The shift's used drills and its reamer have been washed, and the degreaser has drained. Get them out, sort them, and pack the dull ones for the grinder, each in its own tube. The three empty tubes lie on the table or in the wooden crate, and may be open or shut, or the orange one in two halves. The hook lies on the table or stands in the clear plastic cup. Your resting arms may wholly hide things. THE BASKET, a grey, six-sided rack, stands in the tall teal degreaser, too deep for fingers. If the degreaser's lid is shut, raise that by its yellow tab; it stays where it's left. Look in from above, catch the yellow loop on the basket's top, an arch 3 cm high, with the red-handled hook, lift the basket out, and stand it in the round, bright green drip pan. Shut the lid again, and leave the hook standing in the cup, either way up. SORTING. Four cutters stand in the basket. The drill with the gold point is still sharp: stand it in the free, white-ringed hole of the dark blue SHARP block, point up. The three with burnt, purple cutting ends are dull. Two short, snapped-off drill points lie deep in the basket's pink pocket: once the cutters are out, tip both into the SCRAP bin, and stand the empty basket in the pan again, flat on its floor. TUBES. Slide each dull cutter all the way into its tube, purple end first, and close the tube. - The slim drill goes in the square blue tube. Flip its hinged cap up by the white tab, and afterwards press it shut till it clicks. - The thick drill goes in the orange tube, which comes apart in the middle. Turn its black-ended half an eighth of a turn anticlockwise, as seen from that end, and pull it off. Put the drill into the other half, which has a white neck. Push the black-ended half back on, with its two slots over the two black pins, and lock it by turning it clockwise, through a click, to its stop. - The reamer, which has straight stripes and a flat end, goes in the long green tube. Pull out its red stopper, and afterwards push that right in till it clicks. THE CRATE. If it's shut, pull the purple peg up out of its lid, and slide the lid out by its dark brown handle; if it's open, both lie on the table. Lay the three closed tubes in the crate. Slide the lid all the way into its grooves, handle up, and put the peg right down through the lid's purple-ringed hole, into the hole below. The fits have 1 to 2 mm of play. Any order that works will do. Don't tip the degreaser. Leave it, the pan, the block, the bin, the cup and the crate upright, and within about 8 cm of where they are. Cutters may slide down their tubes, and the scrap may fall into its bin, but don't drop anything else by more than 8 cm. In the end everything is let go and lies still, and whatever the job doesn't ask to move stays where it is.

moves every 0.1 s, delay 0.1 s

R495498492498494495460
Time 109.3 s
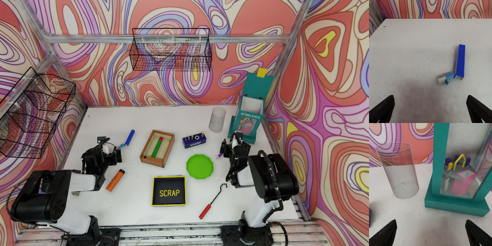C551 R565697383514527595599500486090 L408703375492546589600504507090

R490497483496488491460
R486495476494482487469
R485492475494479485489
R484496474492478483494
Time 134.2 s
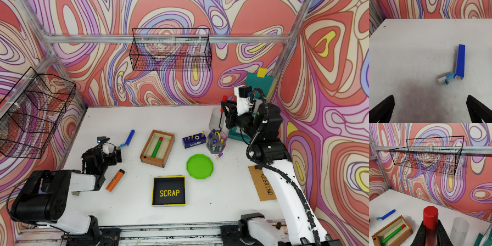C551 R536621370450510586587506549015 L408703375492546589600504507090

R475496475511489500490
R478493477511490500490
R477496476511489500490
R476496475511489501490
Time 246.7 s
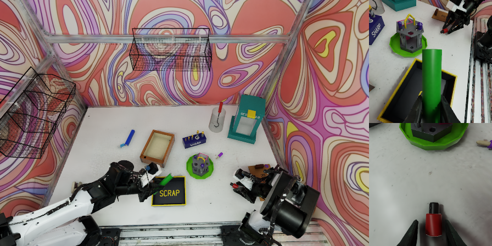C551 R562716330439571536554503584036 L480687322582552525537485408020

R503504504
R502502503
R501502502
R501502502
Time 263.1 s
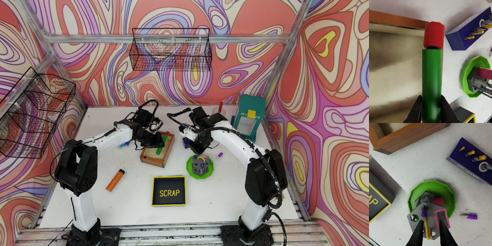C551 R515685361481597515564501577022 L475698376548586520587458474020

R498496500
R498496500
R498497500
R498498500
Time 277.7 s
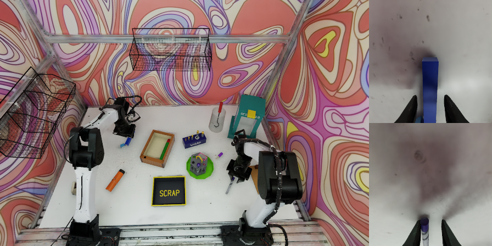C551 R562718337495599486586497449027 L426716402505599514598499478032

R488486492523502490500 L501507508503500500500
R488491495525503490500 L501504506
R489493496526505489500 L501505504
R490493498527506489500 L501505502
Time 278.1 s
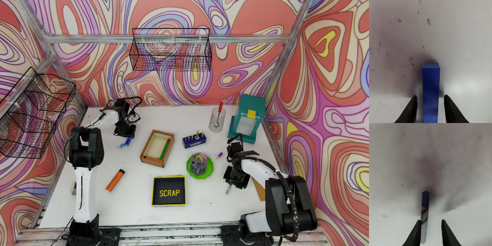C551 R558715330510599510588496453027 L426716403505598517598499478032

R490492499527506489500 L501505501
R492491499528507490500 L500505501500500500467
R492490498528508490500 L500505500499500500467
R494490498527509491500 L501505499499500500484
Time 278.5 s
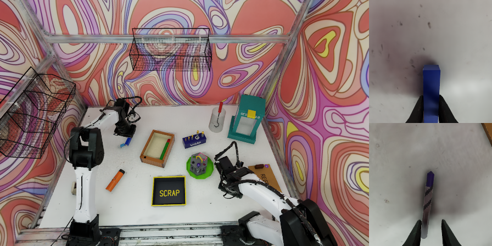C551 R555714326520593530589495455027 L426716404505598518598499478016

R496490499525510492500 L501505499499500500484
R499491500522510494500 L500505499499500500484
R501492501517510497500 L500505499
R502494500514509498500 L500505500
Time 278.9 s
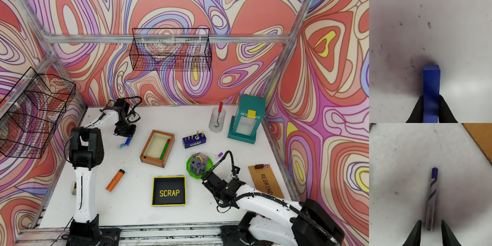C551 R552712325529583548588497453027 L426716404505598518598499478016

R502495497513507497500 L500505499
R500496495513505496500 L500505499
R500495494513505495500 L500504499
R502495496512506497500 L500504500
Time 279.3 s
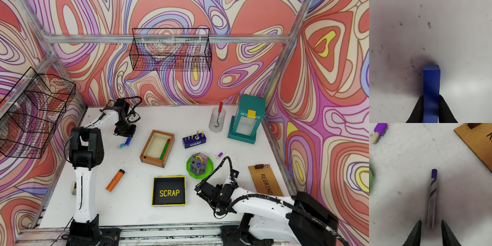C551 R551712323535575557587496451027 L426716404505598518598499478016

R503495498509506499500 L500504499
R504494500507505501500 L500504500
R503495500504504502500 L500504499
R502497500502503501500 L500504500
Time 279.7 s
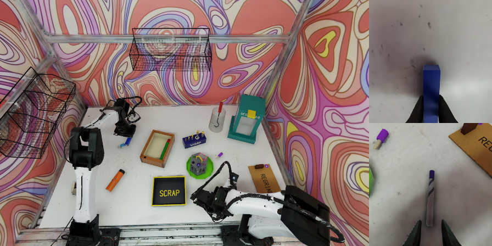C551 R552711323537571559585499448027 L426716404505598518598499478016

R502497500 L500504500
R501497500 L500504500
R500498500 L500504499
R499498501 L500504499
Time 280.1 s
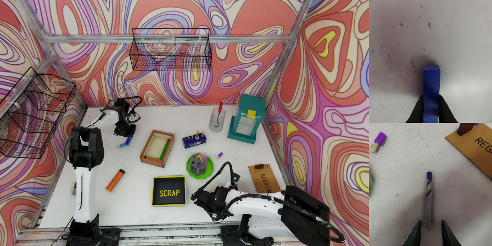C551 R553711323538571559584499446027 L426716404505598518598499478016

R498499501 L500504499
R498499501 L500504499
R498499501 L500504499
R498499501 L500504499
L500504499
L500504499
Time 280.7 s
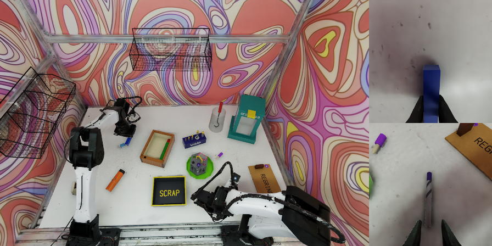C551 R552711323538571559584500446027 L426716404505598518598499478016

L500504499
L500504499
R499505502 L500504499
R499510503500501500500 L499504499
R499513504500502500500 L499504499
R500513503 L500504499
R501512502 L500504499
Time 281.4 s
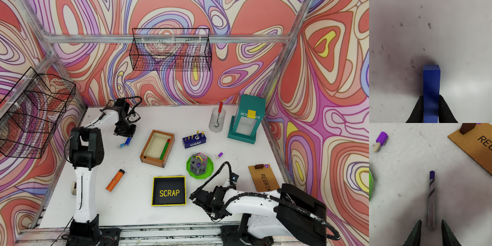C551 R551713324538571559584500446027 L426716404505598518598499478016

R502513500 L500504499
R504514499 L500504499
R504515499 L500504499
R504512499 L500504499
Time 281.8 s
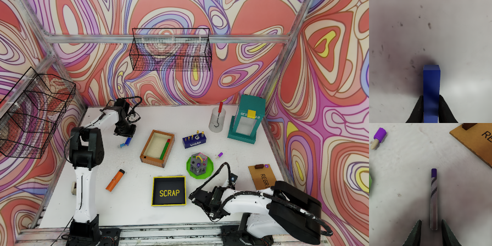C551 R551716324538571559584500446027 L426716404505598518598499478016

R503509500 L500504499
R504506499 L500504499
R505506499 L500504499
R506505498 L500504499
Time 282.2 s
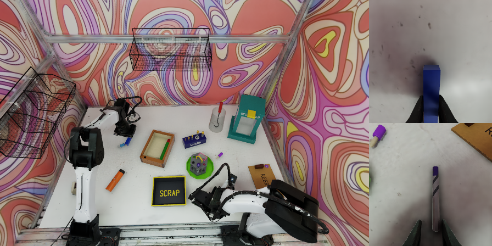C551 R550716325537571560584502446027 L426716404505598518598499478016

R506505498 L500504499
R505504498 L500504499
R502503499500501499472 L499504499
R501502500500500500472 L500504499
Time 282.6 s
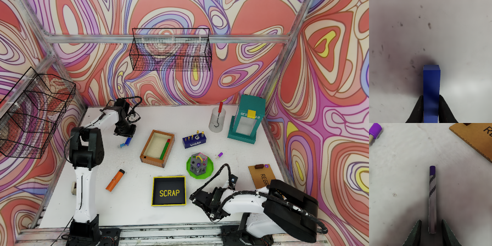C551 R551717325539570560584500445011 L426716404505598518598499478016

R501501499500500500490 L500504499
R500501498499500501492 L500504499
R500501498499501501492 L500504499
R500501498499501501492 L500504499
R500501498 L500504499
R500501498 L500504499
R500501498 L500504499
R500501498 L500504499
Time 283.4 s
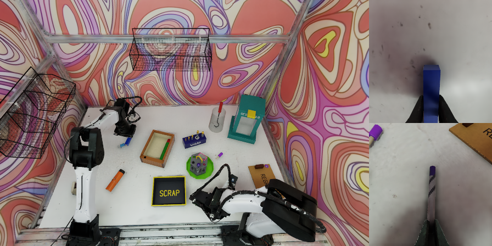C551 R552717325539570560584500445009 L426716404505598518598499478016

L499504499
L499504499
L500504499
L500504499
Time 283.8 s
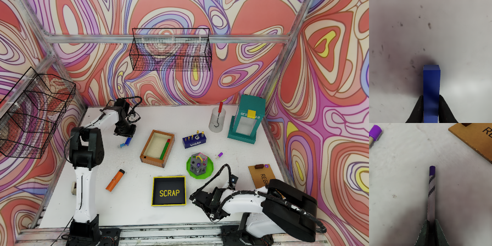C551 R552717325539570560583501445009 L426716404505598518598499478016

L500504499
L500504499
L500504499
L500504499
L500504499
R496481498497499503492 L503484493498498500490
R491461497496498506492 L505464488497497499490
R484453498495496510492 L511457477494494497490
R483454499495495510492 L516453468492492495490
R486463496493494507492 L521453461492491494490
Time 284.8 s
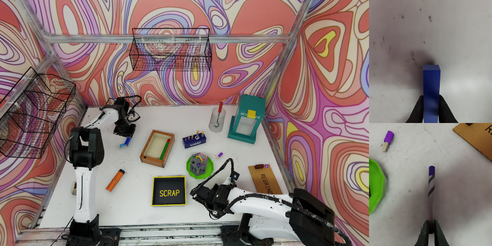C551 R546706323527578556583510446008 L427714400504599511598498482016

R492476497494496503492 L519452468495493494490
R489474499495496505492 L519447467496492494490
R486471500496496508492 L519448464495491493490
R481464501496495512492 L521449457493489492490
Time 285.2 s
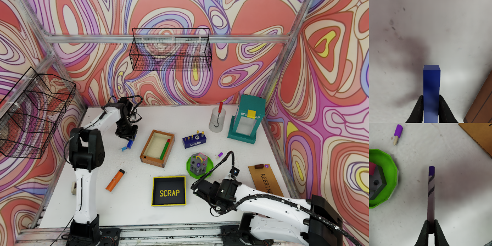C551 R543699320520585548585509448008 L432708392507600503599493489016

R483470503499496510492 L518455463495491493490
R484471502498496510492 L518455461494491493490
R483471501497496510492 L519455460494490493490
R478464503497496513492 L521453455492489492490
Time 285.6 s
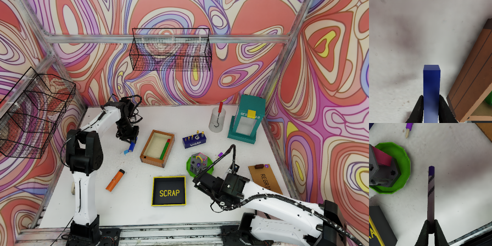C551 R538691319509590542585515449008 L437703383512599495599488498016

R481469505499496511492 L518455461494491493490
R481471504499496512492 L519455461494491493490
R481471502498496512492 L520457458492490493490
R476465503497495515492 L523456452490489492490
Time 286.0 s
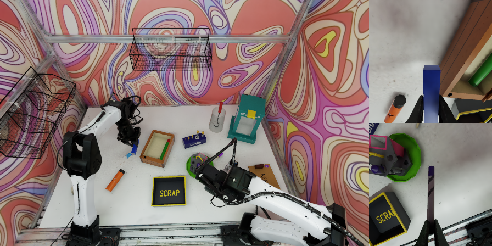C551 R533684317497594535584521450008 L443697374517598489598484507016

R480470505500496512492 L518460460493491493490
R479472505499496512492 L520461460492490493490
R477472503498495513492 L523462459491489492490
R475467504498496515492 L527464457489488492490
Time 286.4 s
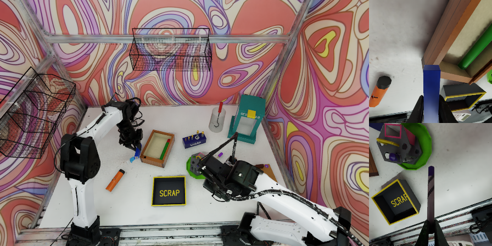C551 R527675315484595527582528451008 L450692364523595480596480518016

R471464504497495518492 L533465455488487491490
R470464503496495519492 L536467457487485490490
R472468503497495517492 L533469461488486490490
R471469502497494518492 L535471463487485490490
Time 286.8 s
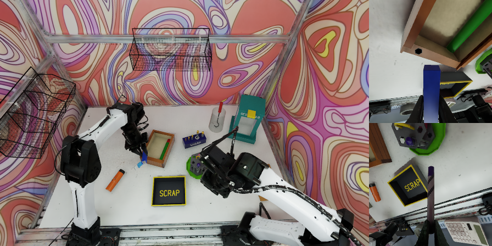C551 R521667314470594518579535450008 L459690356530591473593478529016

R470468502497494519492 L538473465487484490490
R471468504498495518492 L537474469488485490490
R470466504498495519492 L540474470488485489490
R469465503497495520492 L541474472488484488490
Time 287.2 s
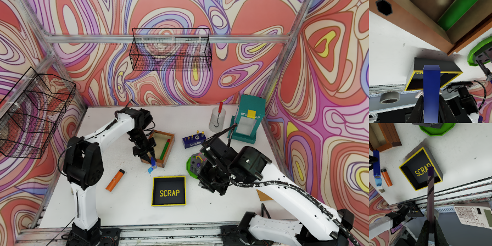C551 R514660311454589507575543449008 L472690347540584463587479545016

R471467504498495519492 L539474474489485488490
R472468504499496519492 L538473476489485488490
R473470505500496517492 L535472479491486489490
R475471508501497517492 L530471481492488489490
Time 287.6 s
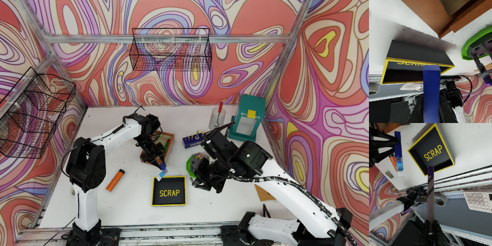C551 R509655309444583498572546448008 L481691342548578460580480557016

R476473510502498516492 L526471483493489490490
R479475511503499514492 L521471486494491490490
R481482514505500512492 L514471489497493492490
R483486518507500510492 L508470491499496493490
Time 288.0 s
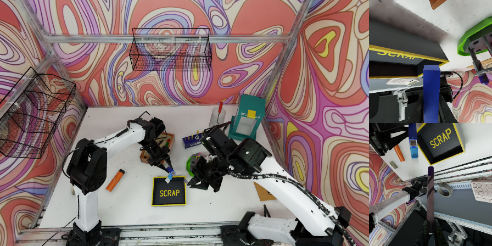C551 R505652308438578491569549447008 L488691339554573458574481564016

R484491520507501509492 L504470492500497494490
R485495520507501507492 L502470492501498494490
R486497520507501507492 L502471491501499494490
R486499520507501506492 L501471491501499495490
